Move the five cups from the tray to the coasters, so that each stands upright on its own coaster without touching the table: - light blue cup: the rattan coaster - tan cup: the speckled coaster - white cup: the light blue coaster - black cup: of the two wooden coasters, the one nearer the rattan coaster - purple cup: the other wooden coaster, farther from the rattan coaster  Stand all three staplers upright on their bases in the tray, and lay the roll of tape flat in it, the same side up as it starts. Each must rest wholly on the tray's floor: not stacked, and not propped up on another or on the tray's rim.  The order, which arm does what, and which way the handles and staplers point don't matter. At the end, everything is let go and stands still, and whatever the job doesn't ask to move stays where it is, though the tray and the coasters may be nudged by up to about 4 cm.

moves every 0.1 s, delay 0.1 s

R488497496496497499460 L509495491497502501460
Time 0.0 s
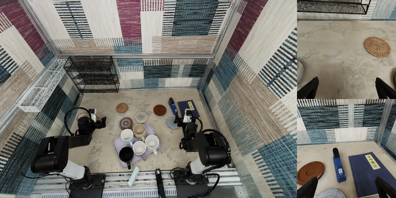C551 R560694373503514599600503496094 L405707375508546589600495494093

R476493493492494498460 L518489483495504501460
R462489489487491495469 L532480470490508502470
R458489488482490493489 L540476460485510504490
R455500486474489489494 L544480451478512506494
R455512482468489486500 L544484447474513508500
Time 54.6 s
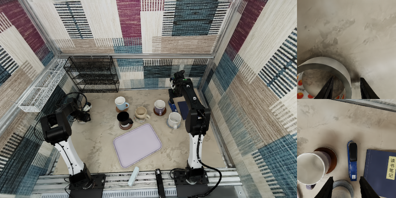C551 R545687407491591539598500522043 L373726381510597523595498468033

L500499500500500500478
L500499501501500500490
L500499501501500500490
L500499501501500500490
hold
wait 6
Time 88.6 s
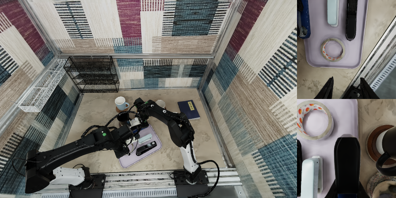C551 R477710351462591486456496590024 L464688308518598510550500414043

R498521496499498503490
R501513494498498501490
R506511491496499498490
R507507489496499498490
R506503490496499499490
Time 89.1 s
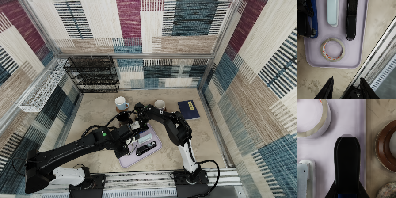C551 R477719350463592485455496589024 L464688308518598510550500414043

R505501491496499500490
R504500492497499500490
R504499492497499500490
R504499491497499500490
R503499492497499500490
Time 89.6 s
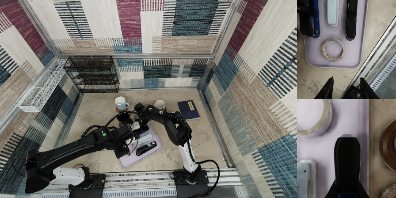C551 R477720350464592485455497589024 L464688308518598510550500414043

R503498493497499500490
R503498494
R503498495
R503498496
R503498497
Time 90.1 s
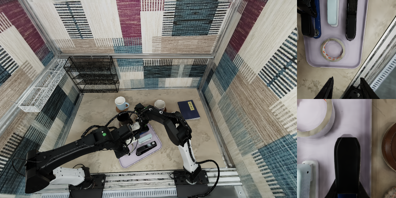C551 R477721349463591483455498589024 L464688308518598510550500414043

R503498497
R502498498
R501498499
R500498501
R500498502
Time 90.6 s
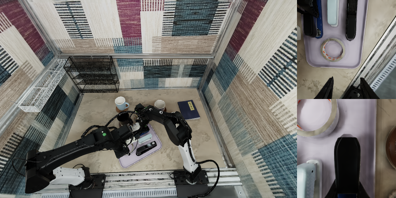C551 R478721347464591481454500589024 L464688308518598510550500414043

R499498502
R499498502
R499498502
R499498502
R499498502
R499498502
R499498502
R499498502
R499499502501500501521
R499500502501500501521
R499500502501500501518
R499502502
R505492503
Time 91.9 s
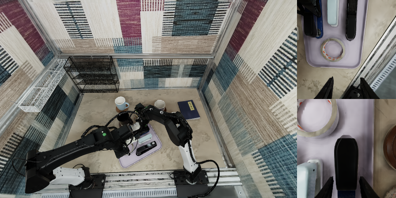C551 R478719348463591482454499589043 L464688308518598510550500414043

R510480505
R523458507500501500500
R535439511501502500500
R550431508501509500500
R560434501499514500500
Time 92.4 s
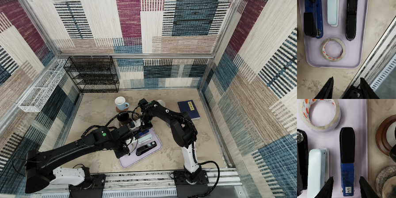C551 R485706350462591485458498591043 L464688308518598510550500414043

R557451493497514499500
R549468490495513498500
R528491489493507497500
R513504491493503497500
R503509493494501498500
